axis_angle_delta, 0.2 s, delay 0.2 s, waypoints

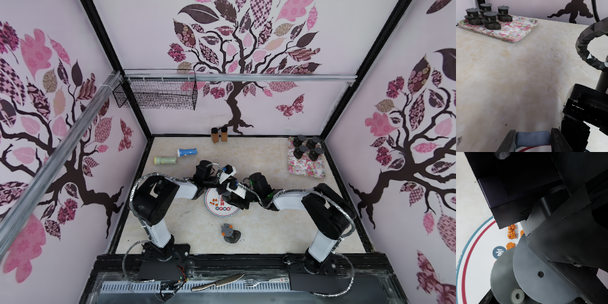R 250 40 69, 14 81 -56, 99 -16 0, 55. L 310 27 113, 26 -90 -35, -96 -29 3, 29. Camera -145 37 903, 63 4 -78, 7 -100 1

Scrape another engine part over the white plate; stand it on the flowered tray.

right position: 0.0 -0.3 -0.3; rotation: -0.60 0.55 -0.58 1.0; gripper: 1.4
left position: -0.1 0.2 0.0; rotation: -0.12 0.58 -0.80 0.6; gripper: 0.0
